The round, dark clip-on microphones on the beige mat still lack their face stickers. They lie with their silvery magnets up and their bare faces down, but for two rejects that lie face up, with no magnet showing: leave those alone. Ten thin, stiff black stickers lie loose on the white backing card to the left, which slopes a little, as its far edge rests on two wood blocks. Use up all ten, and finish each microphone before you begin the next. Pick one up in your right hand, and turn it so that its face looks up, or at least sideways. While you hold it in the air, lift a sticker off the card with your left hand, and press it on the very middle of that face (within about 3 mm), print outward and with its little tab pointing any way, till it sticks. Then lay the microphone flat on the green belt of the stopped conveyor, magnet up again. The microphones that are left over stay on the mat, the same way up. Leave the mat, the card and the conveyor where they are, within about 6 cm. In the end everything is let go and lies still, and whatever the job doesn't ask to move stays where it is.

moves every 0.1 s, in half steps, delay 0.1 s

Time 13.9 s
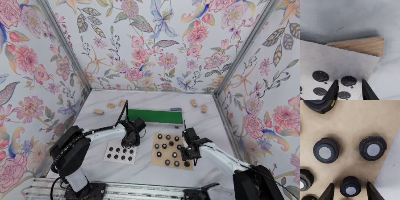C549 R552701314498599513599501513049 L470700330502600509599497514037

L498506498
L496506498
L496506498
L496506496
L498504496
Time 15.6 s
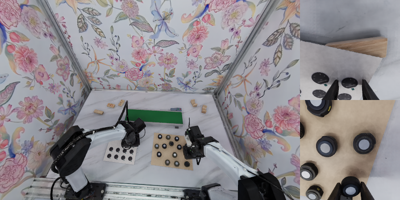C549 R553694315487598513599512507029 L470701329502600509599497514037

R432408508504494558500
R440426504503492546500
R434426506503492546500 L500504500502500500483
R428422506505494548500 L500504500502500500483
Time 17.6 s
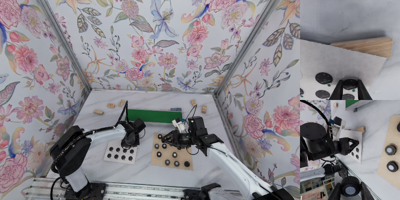C549 R514661322414548518549587501029 L469701330500600509599499514023

R431420512511494551500 L506456496501502488500
R433418516511496555500 L506444496501504478500
R435422514508494562500 L508428494502506464500
R439420512508496566500 L506418498505508452500
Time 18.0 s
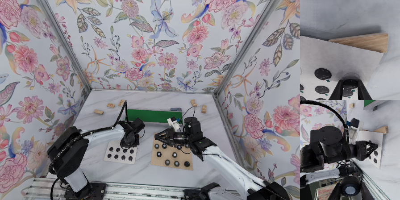C549 R505657324406530518530595498029 L469699328505600508599494513023

R451416511510496568500 L512408497509510445500
R458408507512498567500 L518400497511514443500
R468404502516498563500 L524392497510516441500
R474406498516500557500 L526388498510516439500
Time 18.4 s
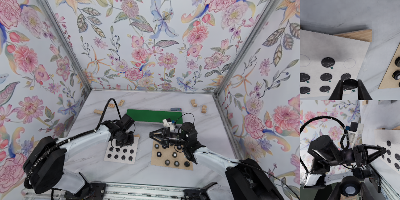C549 R498656327402506519503599488029 L468687328531594510594468511023

R482410493521500543500 L526386496510518439500
R488418495524500531500 L526386492512520439500
R492430495523500521500 L527382490512520439500
R490446497519500515500 L529380488512520439500
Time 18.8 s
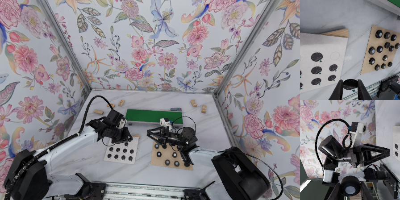C549 R495650327402492519490599489029 L469674328555583511583444507023

R488456497519500511500 L531376490512522437500
R488458499519500509500 L531374488512522435500
R490460501519500509500 L533374490512522437500
R492460500519502509500 L533376490512520441500
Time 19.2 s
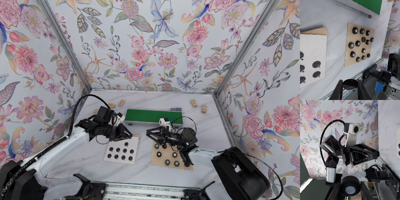C549 R495650326402491519489599488029 L471663328573568508568427504023

R492460500519502509500 L531388490513520449500
R492460500519500509500 L529394490511518451500
R494462500518500507500 L528400492509514453500
R498470502514500507500 L526404494509512455500
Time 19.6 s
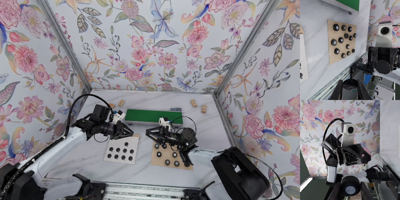C549 R494647326402489519487599491029 L474655327585552503552415501023

R500484500508500504500 L520414493510510459500
R500494498 L517426491508512459500
L517430489505512458500
L517432491505512456500
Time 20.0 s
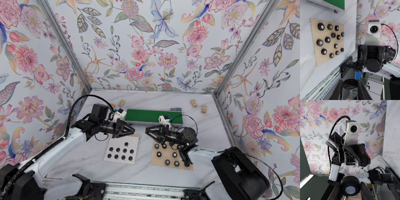C549 R494645327403486519485599496029 L477650327592539501539408502023

R500502500500500500490 L517434491503512456500
L518434493505510458500
R500502500500500500504 L514434495508510467500
L512436495513508475500
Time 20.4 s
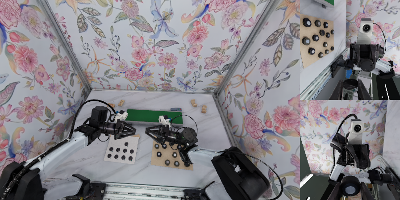C549 R494644326403485518485599497029 L479649327597523498523403508023

L508440496515508483500
R500502500500500498490 L506452494513508487500
L504460492511506489500
R500502500498500498504 L503462490511506491500
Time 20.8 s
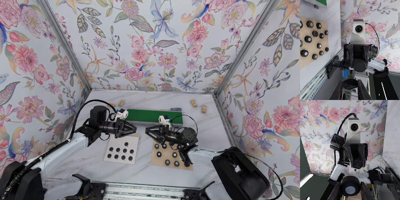C549 R494644326403485518485599497029 L480645327598519497519402506023

L502466492509506491500
L500472494510504493500
R500502500498500500490 L500478496508502496500
L500486498
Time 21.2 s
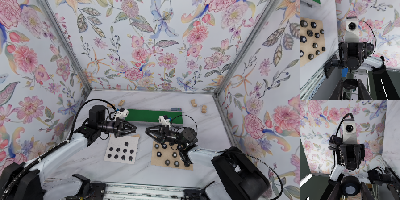C549 R494645326403486518485599497029 L480642327599516496516401503023

R500500500500500500504 L500492502
L500496504
hold
R500500500500500500490
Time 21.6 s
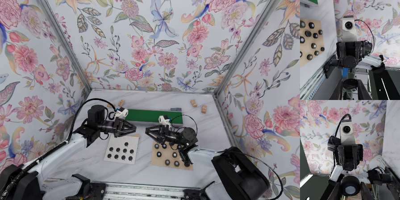C549 R494645326403486518485599497029 L480641326599515496515401501023

hold
R500500500500500500504
hold
hold
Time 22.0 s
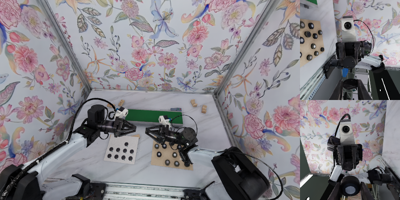C549 R494645326403486518485599497029 L480641326599515496515401500023

R500500500500500500490
L500504502
R500500500500500500504 L500504502
L514508501
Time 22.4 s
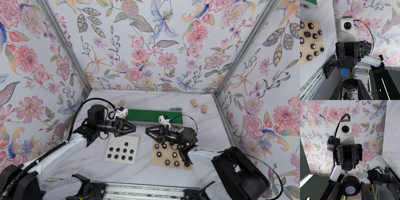C549 R494645326403486518485599497029 L480641326599515496515401500023

L526510500
R500500500500500500490 L532514502
L528514504
R500500500500500500504 L522514507
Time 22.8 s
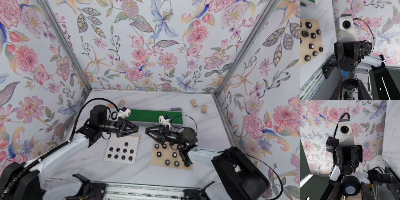C549 R494645326403486518485599497029 L484641326599515494515401500023

L520514505
L520514503
R500500500500500500490 L514516503
L514516503
